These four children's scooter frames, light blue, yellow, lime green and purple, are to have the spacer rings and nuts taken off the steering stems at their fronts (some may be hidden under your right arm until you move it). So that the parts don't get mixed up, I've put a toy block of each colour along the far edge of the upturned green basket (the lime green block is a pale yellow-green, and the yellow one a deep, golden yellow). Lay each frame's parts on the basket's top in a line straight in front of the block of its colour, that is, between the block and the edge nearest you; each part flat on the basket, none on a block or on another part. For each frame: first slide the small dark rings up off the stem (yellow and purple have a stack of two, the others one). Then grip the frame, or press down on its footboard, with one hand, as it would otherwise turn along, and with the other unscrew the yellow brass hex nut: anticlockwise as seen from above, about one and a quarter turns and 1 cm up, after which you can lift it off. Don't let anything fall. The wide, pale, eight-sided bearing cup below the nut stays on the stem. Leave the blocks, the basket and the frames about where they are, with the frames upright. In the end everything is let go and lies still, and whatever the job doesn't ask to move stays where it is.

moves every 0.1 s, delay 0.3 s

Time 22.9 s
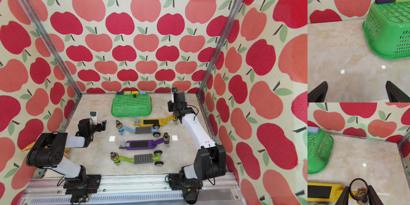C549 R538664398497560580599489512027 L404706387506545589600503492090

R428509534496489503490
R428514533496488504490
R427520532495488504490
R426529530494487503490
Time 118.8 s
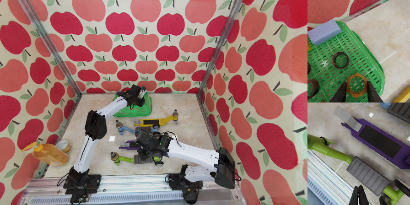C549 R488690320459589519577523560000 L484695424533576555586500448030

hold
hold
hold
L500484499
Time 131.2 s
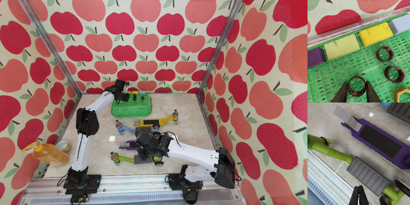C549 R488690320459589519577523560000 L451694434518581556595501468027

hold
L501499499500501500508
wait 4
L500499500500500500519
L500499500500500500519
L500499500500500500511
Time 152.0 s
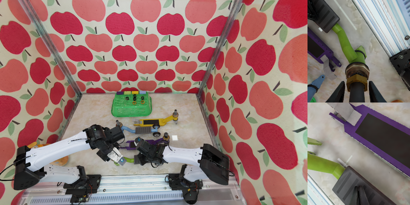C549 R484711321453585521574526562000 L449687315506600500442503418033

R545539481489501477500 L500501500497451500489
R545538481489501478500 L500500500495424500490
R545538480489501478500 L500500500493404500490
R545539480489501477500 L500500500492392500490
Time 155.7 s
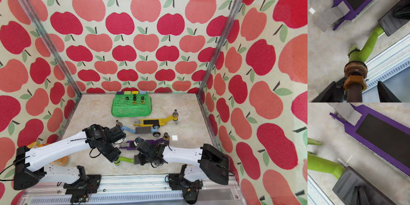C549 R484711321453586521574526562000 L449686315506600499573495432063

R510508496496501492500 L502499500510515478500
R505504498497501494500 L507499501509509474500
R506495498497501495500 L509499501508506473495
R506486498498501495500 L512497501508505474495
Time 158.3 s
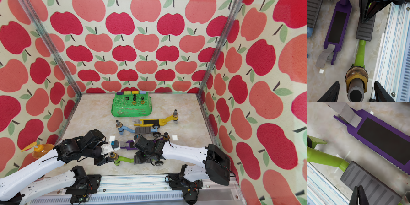C549 R485702321459589518576523560000 L449686315551585514528499404050

hold
L500500501500498500472
L500500501500499500472
L500500501500499500485
L500500501500500500489
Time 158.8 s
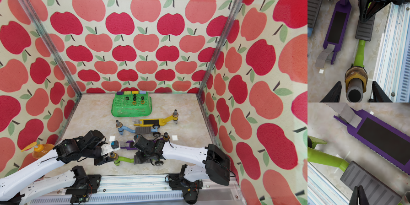C549 R485702321459589518576523560000 L449686315551585514528498404040

L500500501500500500489
L500500501500500500489
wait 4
L500495500
L500491500
L500489500
L499486500
L499487499
L499490499
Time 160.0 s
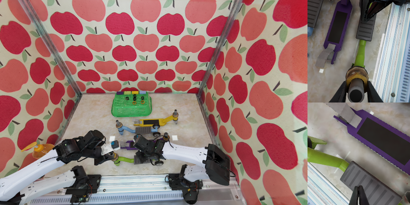C549 R485702321459589518576523560000 L449685315551585514529499404030

L499492499
L499493499
L499493499
L500494500
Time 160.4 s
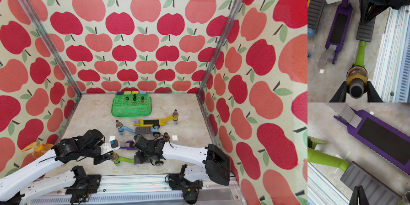C549 R485702321459589518576523560000 L449683315551585515529499404030

L500497499
hold
hold
hold
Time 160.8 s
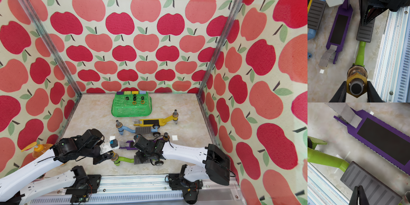C549 R485702321459589518576523560000 L449682315552584515529499404030

R500486500 L499492500
R500472500 L499483500
R504459500 L498474500
R511456499 L497471499
R530460502497505494514 L497471508499498501490
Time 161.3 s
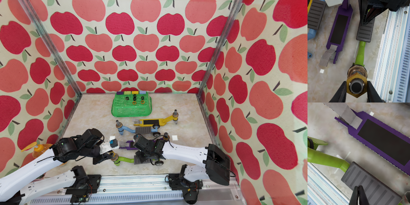C549 R484700321458589519576523561000 L449680315551584515529499404030

R546465506495510491508 L496473517498495502490
R563467511494514488511 L498483542498489503490
R572467512493516488500 L500493561497485503490
R579472512492517487513 L502499577498482502490
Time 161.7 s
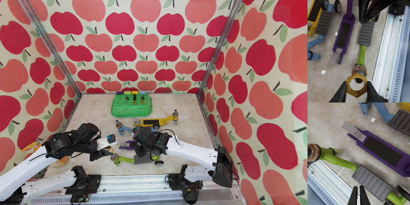C549 R484683324454586522577526558006 L449669317553583517531500405030

R583479510491517487509 L506499583499482501490
R584491508489517486515 L509496588502481499490
R583499508488518487511 L509491591504480499490
R580507508487517489515 L507496594504477499490
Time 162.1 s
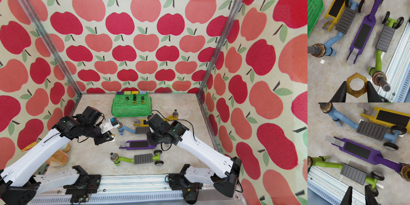C549 R504668334465588531590522538019 L447667337543588521549496413030

R577510509488516490510 L505503595503475500490
R572512510489514492514 L503513593503474501490
R567512513489513493510 L502518593503474501490
R565511516491513495514 L501523591502474501490
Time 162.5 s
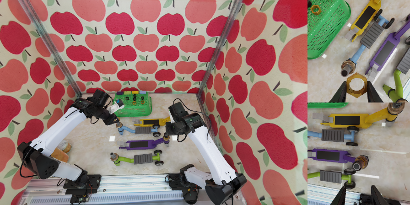C549 R533664343485593534599513508038 L450667366538588528565497424030

R565509518492513495510 L500525590502474501490
R557508516493511496511 L499524581502475501490
R548507516495509496507 L499523571502477502490
R528506510496504497500 L497520554501480502490
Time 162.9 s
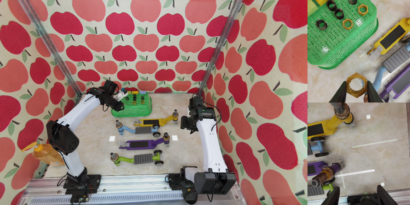C549 R558666350500596529598505483057 L452674394529589536580498440030

R512505504497500499500 L495519541500483502490
R502504500497498500500 L492525525498487502490
R499503498498498501500 L491530517498490502490
R498504498497498501500 L491534510498492502490
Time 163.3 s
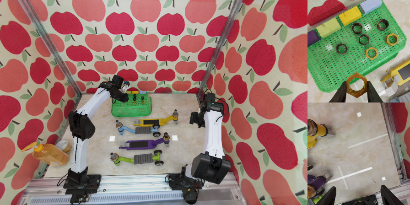C549 R573667355507597525596500470065 L454680417522588543590499456030

R498505498497499501500 L494535508499494502490
R498505498497499501500 L495532507500495502490
R498504497 L496523508502496501490
R499503497 L497515508503496500490
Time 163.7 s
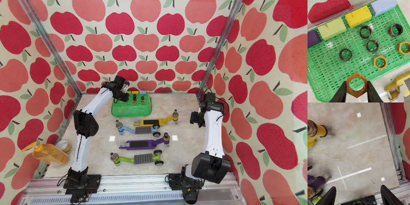C549 R573667356508596525596500471065 L453687421518589542592499462030

R499502497 L497510508503496500490
R499502497 L497505507503496500490
R499501498 L497502506503496500490
L496503505502497501490
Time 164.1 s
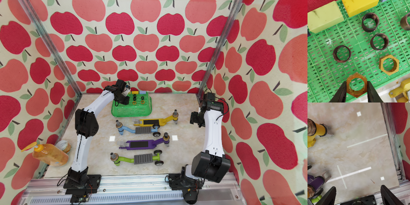C549 R573668356507597524596500472065 L452694421517590540593499463030

L495503503502497501490
L495503503502497501490
L496503503502497501490
L496499503502497501490
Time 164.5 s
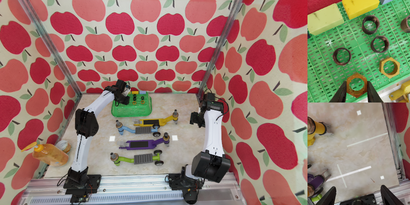C549 R573668355507597523596500472065 L453694422518589542593499463030

L497495504502497500490
L498496502
L499496500
L499496500
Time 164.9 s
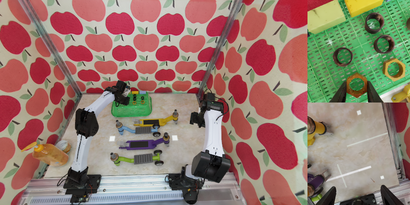C549 R573668355507597523596500472065 L452696422516589542593500464030

L500497500
L500497500
L500497500
L500497500
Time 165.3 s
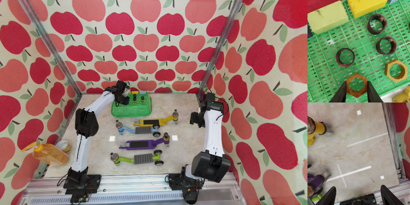C549 R573668355507597523596500472065 L451696422515589543594500466030

L501497499
L501497499
L501497500
L501498499
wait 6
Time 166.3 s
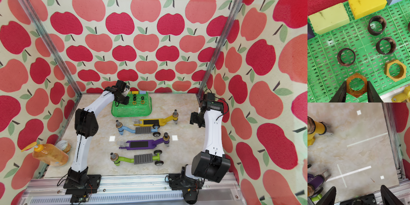C549 R573668355507597523596500472065 L451695423515589544594500466030

L500501500500501500506
hold
hold
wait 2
L499500500500500500517
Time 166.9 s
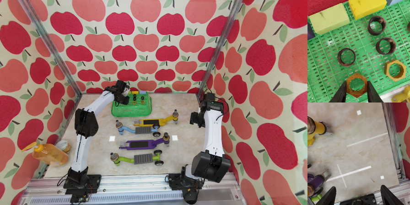C549 R573668355507597523596500472065 L451695423515589544594500466030

L500501500500500500517
L500501500500500500511
L500502500
L499504499
L499504499
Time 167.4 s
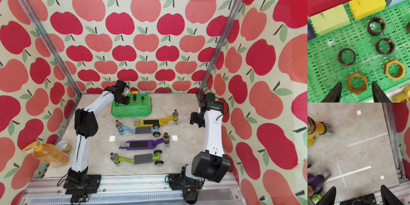C549 R573668355507597523596500472065 L451695423515588544594500466046

L500489499
L501472499
L506463494500502500500
L511468487499504500500
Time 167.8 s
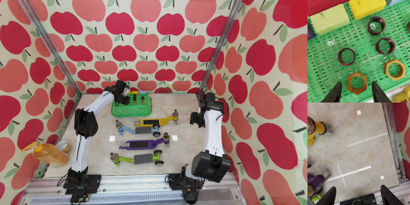C549 R573668355507597523596500472065 L451695422515589544594500466046

L522489467496508501500
L533495454495512500500
L550486440499517497500
L561473439504520494500
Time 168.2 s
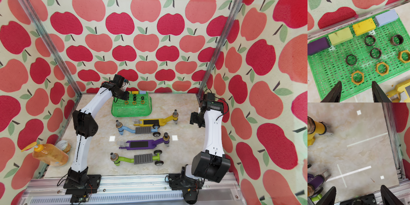C549 R573668355507597523596500472065 L452682423517586549594501466046

L564469439506521492505
L565470441507521491505
L564478441506520492505
L563484440505520492500
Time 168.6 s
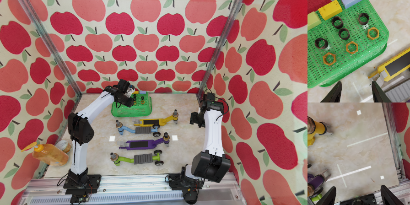C549 R573668355507597523596500472065 L466679404525587542587499451047

L564489439505520492500
L564491438505520492500
L565493437505520492500
L566494437505520491500
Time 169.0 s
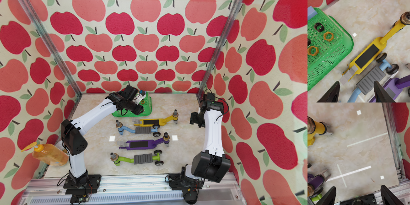C549 R573668355507597523596500472065 L485671384540582540574497433052

L563497439505519491505
L560499442504518491505
L548504456503513493500
L538509469502509494500
